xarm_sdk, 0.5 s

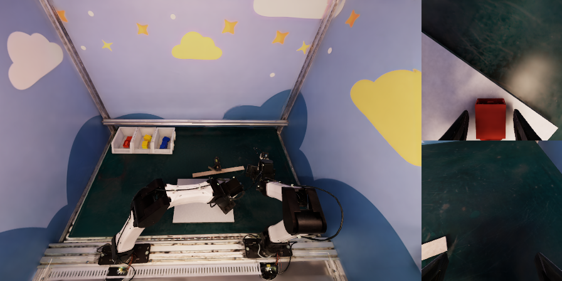R 368 -337 60, 77 -16 -62, -22 -98 -2, 97. L 191 -140 34, 20 -27 -94, -82 -57 -1, 51. Camera -156 -26 891, 67 -5 -74, -4 -100 3
right.set_servo_cartesian([367.8, -336.7, 59.6, -177.9, -51.6, -14.4])
right.set_gripper_position(845)
left.set_servo_cartesian([191.2, -139.9, 33.6, -179.6, -19.8, -55.3])
left.set_gripper_position(448)

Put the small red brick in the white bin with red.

right.set_servo_cartesian([367.8, -336.8, 59.7, -177.9, -51.6, -14.5])
left.set_servo_cartesian([191.1, -139.6, 33.3, -179.6, -19.8, -55.3])
left.set_gripper_position(262)
